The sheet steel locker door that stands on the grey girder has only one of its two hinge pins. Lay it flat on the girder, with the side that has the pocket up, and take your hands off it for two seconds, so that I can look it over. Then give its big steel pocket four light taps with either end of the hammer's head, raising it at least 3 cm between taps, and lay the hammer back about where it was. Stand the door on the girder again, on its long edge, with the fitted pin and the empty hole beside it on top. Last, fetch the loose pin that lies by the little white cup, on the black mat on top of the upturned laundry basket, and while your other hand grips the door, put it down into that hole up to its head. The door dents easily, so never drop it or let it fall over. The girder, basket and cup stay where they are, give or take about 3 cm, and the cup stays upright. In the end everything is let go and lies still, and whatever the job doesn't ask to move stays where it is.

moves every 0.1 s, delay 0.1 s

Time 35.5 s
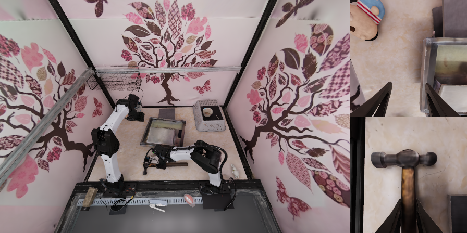C549 R468719324456590499495499600028 L427682398506596528598499481067

R507418506524506498490
R500429509519506503490
R498430512520507505490
R501436513522507503490
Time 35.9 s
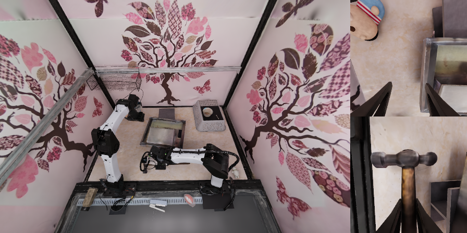C549 R470704322465592516495481598028 L427682398506596528598499481067

R503434513525508501490
R500429515527507503490
R499427519529508505490
R502429523530508505490
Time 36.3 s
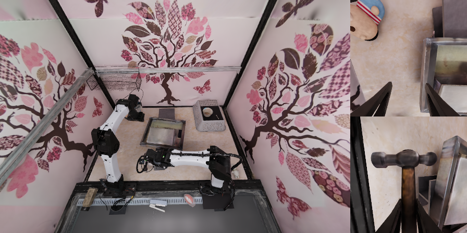C549 R471693322472589536495461592028 L427682398506596528598499481067

R506432525531509505490
R510432526532509505490
R512430527533508505490
R515426529534508505490
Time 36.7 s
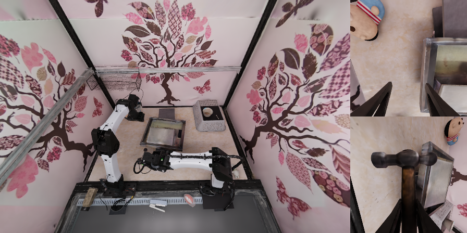C549 R472684325478580557495441581028 L427682398506596528598499481067

R516424531535508505490
R513433526528507507490
R515433527528507507490
R517433528530507506490
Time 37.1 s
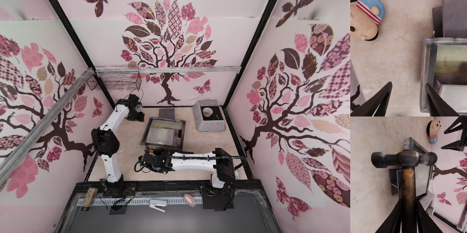C549 R475677329482567572494427568028 L427682398506596528598499481067

R521433534533508505490
R526435539535510504490
R528442545535511504490
R529444551534511505490
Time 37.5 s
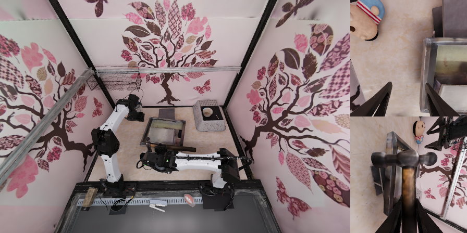C549 R478669336484550585490414549028 L427682398506596528598499481067

R523447541528510507490
R521445537527509509490
R520443533526508511490
R521445529524507512490
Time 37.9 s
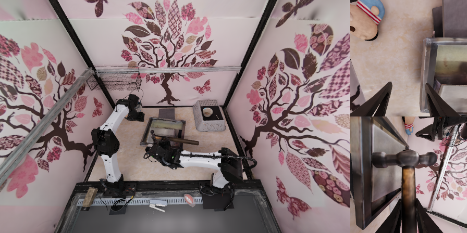C549 R484668347490536593485407534028 L427682398506596528598499481067

R524445526522508512490
R523443520520508513490
R522444514519507514490
R521446511517507515490
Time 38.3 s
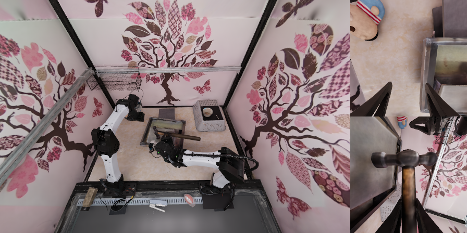C549 R487667354491524597481404522028 L427682398506596528598499481067

R520449509516507515490
R520452509514507515490
R520453508514506515490
R520455507513506514490
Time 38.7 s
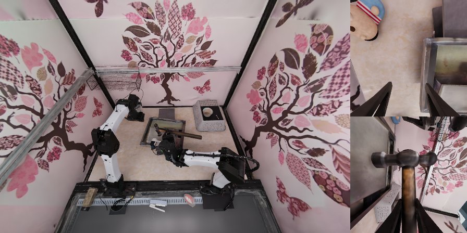C549 R490664357492516598481403514028 L427682398506596528598499481067

R519456505513505514490
R516456503511504515490
R514457501510504516490
R513457500510504516490
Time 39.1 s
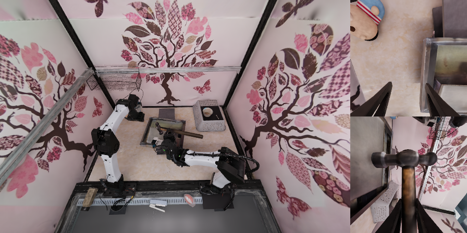C549 R491663359493513599479403511028 L427682398506596528598499481067

R512458500509504516490
R512459500509504516490
R513460500509504515490
R512462500508503515490
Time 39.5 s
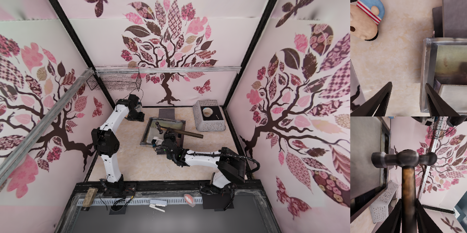C549 R492662359493512599480402510028 L427682398506596528598499481067

R509470500507503513490
R503482500504501509490
R498493500502499505490
R496499500
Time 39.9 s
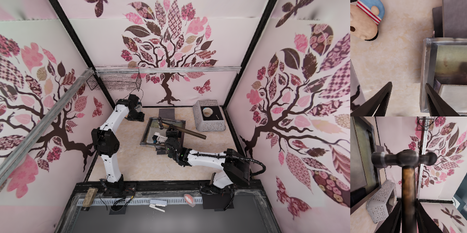C549 R495653359497504600492400504028 L427682398506596528598499481067

R495500500
R496501500
R496502500
R496502500
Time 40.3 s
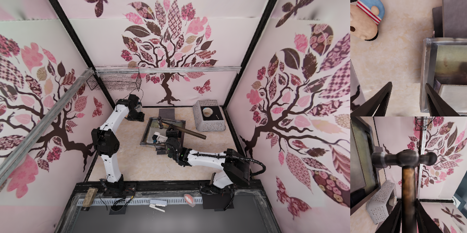C549 R495653359497503600494400503028 L427682398506596528598499481067

R497502500
R498502500
R499502500
hold
